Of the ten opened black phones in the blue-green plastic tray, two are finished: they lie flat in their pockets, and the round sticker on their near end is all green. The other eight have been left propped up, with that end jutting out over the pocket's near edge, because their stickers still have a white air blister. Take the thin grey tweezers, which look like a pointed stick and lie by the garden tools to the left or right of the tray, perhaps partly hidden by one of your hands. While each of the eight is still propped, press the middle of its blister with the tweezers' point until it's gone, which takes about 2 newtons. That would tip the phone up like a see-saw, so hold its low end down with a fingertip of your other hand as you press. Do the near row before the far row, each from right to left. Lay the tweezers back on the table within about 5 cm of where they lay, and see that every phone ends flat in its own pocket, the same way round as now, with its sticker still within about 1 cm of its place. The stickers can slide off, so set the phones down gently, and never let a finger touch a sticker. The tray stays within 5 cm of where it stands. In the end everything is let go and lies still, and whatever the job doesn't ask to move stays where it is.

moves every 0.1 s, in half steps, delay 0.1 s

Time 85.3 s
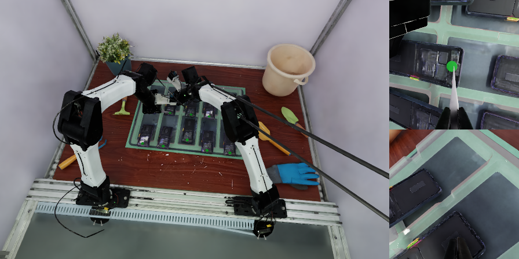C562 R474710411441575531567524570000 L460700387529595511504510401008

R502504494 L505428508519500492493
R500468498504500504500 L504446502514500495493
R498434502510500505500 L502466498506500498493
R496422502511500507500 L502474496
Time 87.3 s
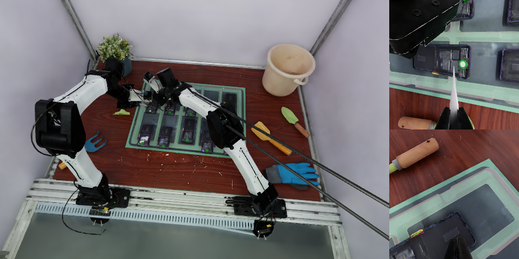C562 R453704413446570547561494579000 L437694391533592523494527404008

R492500505506498506500 L506518500498502496493
R496504502502500504500 L506512502
R498502502 L506508500498502496493
R496494502 L506506502
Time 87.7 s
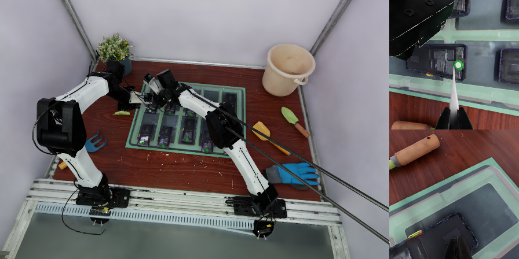C562 R453707412446570547560493580000 L437696390533592522494525403008

R494486504504500506500 L506502504
R493476509507500508500 L506500504
R491470509507500508500 L506498504
R491470509507500508500 L506498504
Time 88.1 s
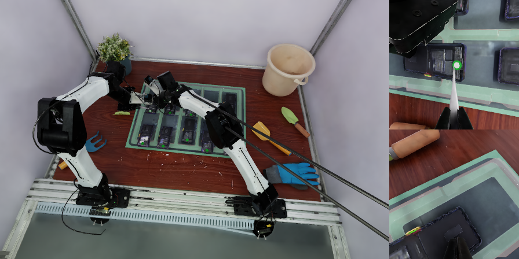C562 R453709412447572546560494580000 L437697390532592521493524403008

R491470509507500508500 L506498504
R491472509507500508500 L506498504
R493472509507500508500 L504496504
R494476506506500506500 L502496504
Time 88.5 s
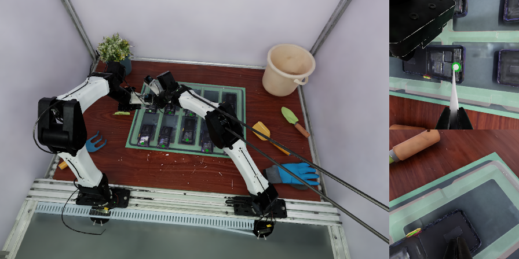C562 R453708412446570546560494580000 L438697390534592520493524403008

R496480506 L502496504
R500484502 L500496504
R500486500 L500496504
R502488500 L500496504
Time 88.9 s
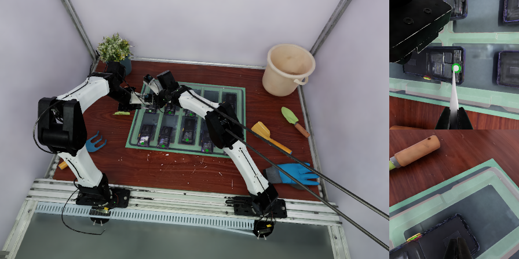C562 R452707413445569547560493580000 L438697390534592520493524403008

R502490500 L500496504
R502490500 L500498502
R502490500 L500496502
R502490500
R502490500
R502494500
hold
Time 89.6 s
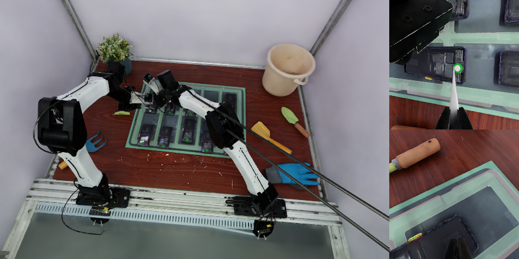C562 R452706413445568548560493580000 L438697390534592521493524403008

hold
R500504500
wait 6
R500512498498500498500 L498504498498500502493
R502520496496500498500 L494506498
R502526494 L494510498496500504493
R502534494494498496500 L494516496494500504493
R502538494494498494500 L494518496494500504493
R502542494494498494500 L493524492492500505493
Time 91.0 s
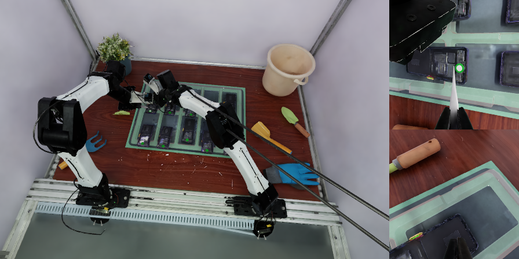C562 R452706413445568548560493580000 L438697391534591521493525403008

R502542494494500494500 L495524492492500503493
R502542494494500496500 L498524494492500503493
R502542494494500496500 L498528494492500503493
R502542494494500496500 L495532492490500503493
